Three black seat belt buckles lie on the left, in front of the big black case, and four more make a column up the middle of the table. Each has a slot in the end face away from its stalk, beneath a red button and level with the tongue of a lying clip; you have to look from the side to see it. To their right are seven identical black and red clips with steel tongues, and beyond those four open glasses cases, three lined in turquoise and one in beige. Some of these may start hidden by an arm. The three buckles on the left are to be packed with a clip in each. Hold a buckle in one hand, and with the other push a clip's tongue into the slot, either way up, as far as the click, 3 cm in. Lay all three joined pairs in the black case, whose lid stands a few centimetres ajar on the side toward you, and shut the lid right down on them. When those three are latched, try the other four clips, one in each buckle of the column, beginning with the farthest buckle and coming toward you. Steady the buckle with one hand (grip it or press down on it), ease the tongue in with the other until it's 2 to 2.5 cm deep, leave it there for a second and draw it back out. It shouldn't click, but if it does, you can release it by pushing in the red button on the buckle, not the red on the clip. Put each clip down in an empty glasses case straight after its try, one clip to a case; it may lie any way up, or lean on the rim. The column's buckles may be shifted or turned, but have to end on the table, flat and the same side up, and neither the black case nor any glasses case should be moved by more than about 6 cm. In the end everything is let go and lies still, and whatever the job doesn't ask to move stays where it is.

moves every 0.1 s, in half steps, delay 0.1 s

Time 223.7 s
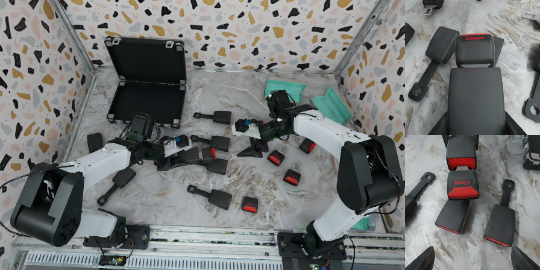C560 R533683349425567496493498600075 L487688342577562515514506401048

R541508520494496502500 L482496535508512500490
R543506526496496504500 L478498543508514500490
R554510541496500504500 L469498560512514499490
R545510528494500502500 L478498543508512500490
R543510524494498502500 L478496539510512500490
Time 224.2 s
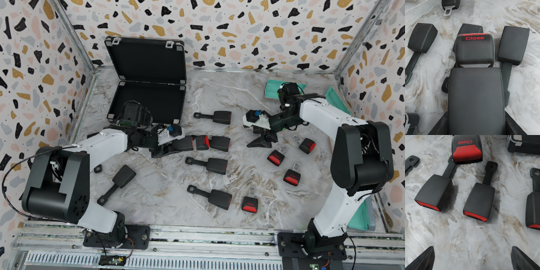C560 R542685358426567498495497600075 L482687352577561519512515402048

R543508526492498502500 L476496543508514498490
R552512542494500502500 L469498558510514498490
R545512526492500502500 L474500545506512498490
R545514520490500502500 L476500539508512498490
R543516522490500502500 L478498539506514498490
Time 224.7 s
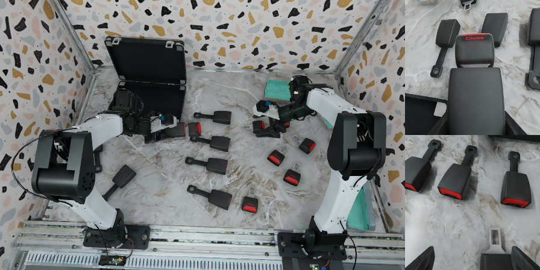C560 R551687369426567501498496600075 L475686365577559523507527404048

R552520538492500502500 L471498555508514496490
R543518520490502502500 L476500541504512496490
R536518508490500502500 L476502537504512496490
R526518501488498501500 L478502537504514496490
R529520511490500500500 L475500553506514494490
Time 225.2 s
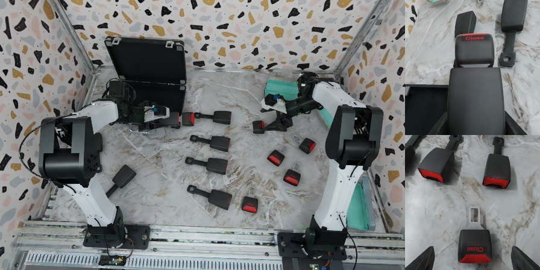C560 R560689378426567502499496600075 L469685378578557525502538408048

R524520503490500500500 L478502535502510494490
R519516489490500500500 L478502533502512494490
R509510482490498500500 L480502535502514494490
R505508482490498500500 L475500553506514494490
R503508482490498500500 L480504533500510492490
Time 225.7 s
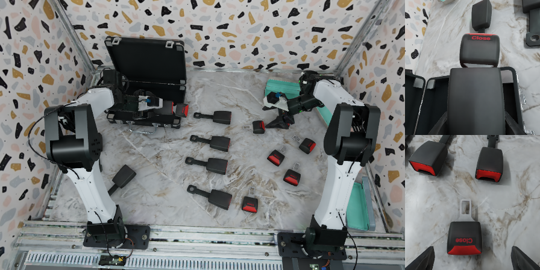C560 R562691381426567503500496600075 L462684393579555528497550413048

R503508482490498500500 L477506529498510492490
R503508484492498500500 L477506531498512492490
R505506488 L470504549502512492490
R504502494 L477508527498510492490
R504502498 L473520521492508490490
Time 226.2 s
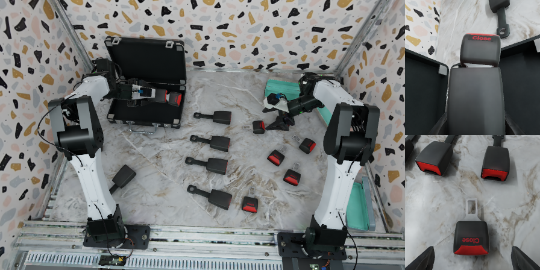C560 R562692379426567500499500600075 L454683406579552532493559420048

L471530519485508489490
L471534527485506489490
L481550521483504489490
L496556508479504489490
L512554503479506489490
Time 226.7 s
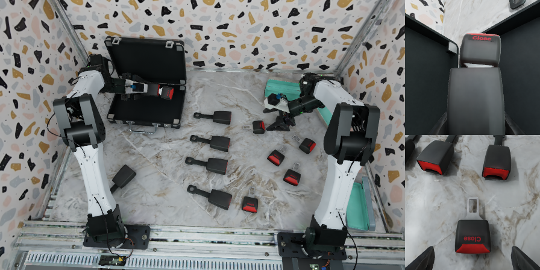C560 R563692379426567499499500600075 L446689416579552532492561421048

L516540495481504489490
L518532493481504489490
L518526495483504489490
L520526499483504489490
L522530495481504489490
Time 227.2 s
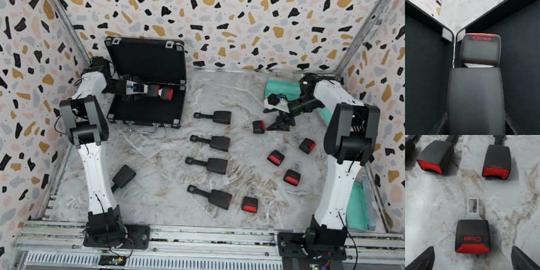C560 R563692379426567499499500600075 L446694419579552531492561421048

L523530489481504489490
L525526489481504489490
L525522489481504489490
L524524493481504489490
L523526487479502489490
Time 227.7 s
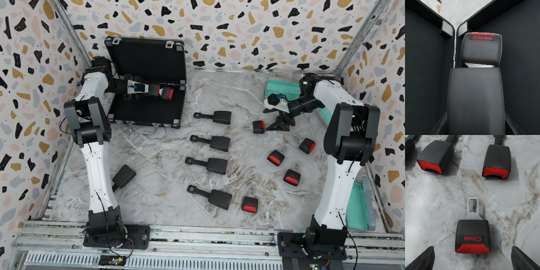C560 R563692379426567499499500600075 L446696422580551532491562422048

L521526481477502489490
L521524475477502489490
L521522475478502491490
L521522475478502491490
L521522475478502491490
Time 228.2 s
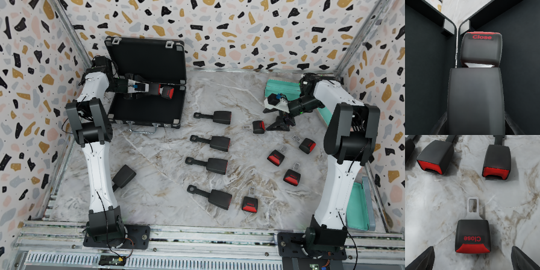C560 R563692379426567499499500600075 L446697423580551532492562422048

L519520477480502491490
L515516481484502493490
L507506488490502496490
L500496496
L498494500
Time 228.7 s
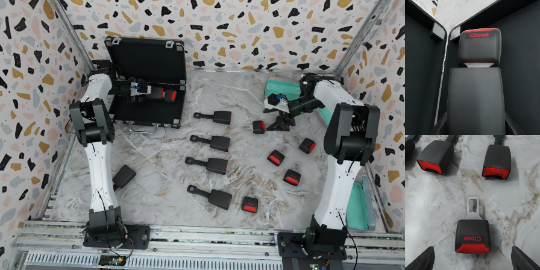C560 R563692379426567499499500600075 L449700420583550526493554416048

hold
hold
hold
hold
hold
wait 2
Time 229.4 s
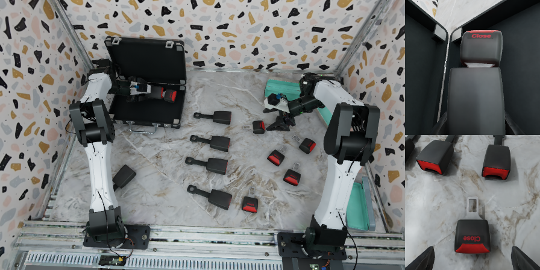C560 R563692379426567499499500600075 L449699420583550526493554416048

L498502500502500500514
L498502500502500500513
L498502500502500500512
L496506500
L496510498
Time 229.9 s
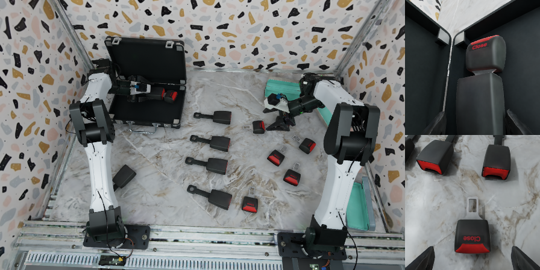C560 R563692379426567499499500600075 L450698421584548526493556418059

L496510498496498504500
L481490487496498504500
L467466478
L456432456492494502500
L445394441488490501500
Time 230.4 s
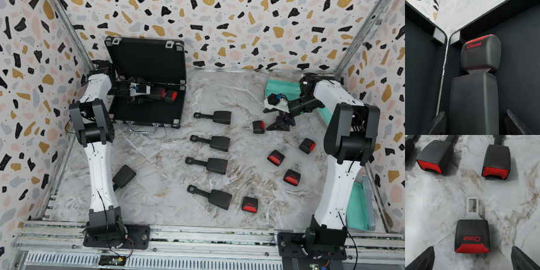C560 R563692379426567499499500600075 L449699419584548524493554416059

L450392426492486502500
L464410418498486504500
L478444411498486504500
L478474423496480502516
L475494429492474502516
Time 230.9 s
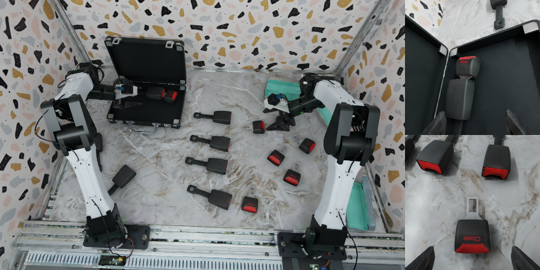C560 R563692379426567499499500600075 L442684399583548528502548412066

L471500433490470502509
L469496435490468502500
L469492437490466502500
L469492437488466503500
L469496435488466503500
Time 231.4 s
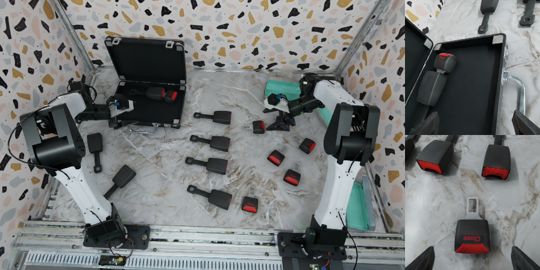C560 R563692379426567499499500600075 L439685383579549536517538409073

L471498435486466503500
L471502431484466503500
L471504431484466503500
L471504429482466501500
L470506427482468501500
